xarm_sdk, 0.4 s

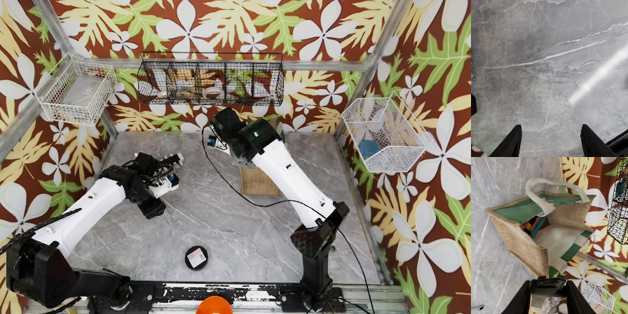R 360 -100 325, 63 -18 -75, 72 -22 66, 34. L 258 222 139, 18 -6 -98, -76 -64 -10, 58. Camera -120 -56 886, 63 0 -78, 1 -100 0
right.set_servo_cartesian([359.6, -100.2, 324.9, 138.9, -0.9, 73.4])
right.set_gripper_position(316)
left.set_servo_cartesian([258.4, 221.7, 138.8, -174.2, -9.0, -50.8])
left.set_gripper_position(536)

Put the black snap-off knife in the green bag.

right.set_servo_cartesian([414.2, -109.4, 366.9, 133.6, -12.4, 71.9])
right.set_gripper_position(0)
left.set_servo_cartesian([258.4, 221.7, 138.7, -174.2, -9.0, -50.8])
left.set_gripper_position(541)
